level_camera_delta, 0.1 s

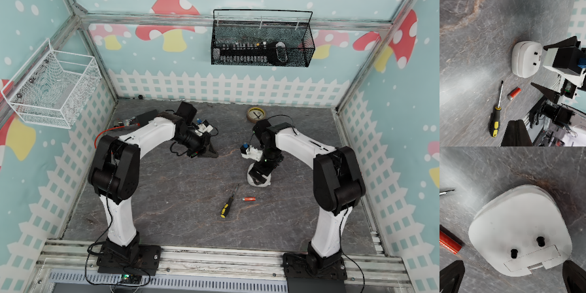R 190 813 435, -2 100 -4, 63 5 78, 94. L -2 741 473, 75 66 -10, 66 -75 -6, 2. Camera 875, 2 82 57, 100 -2 0

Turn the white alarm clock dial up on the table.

R496488491502546497501 L500500500500500500501
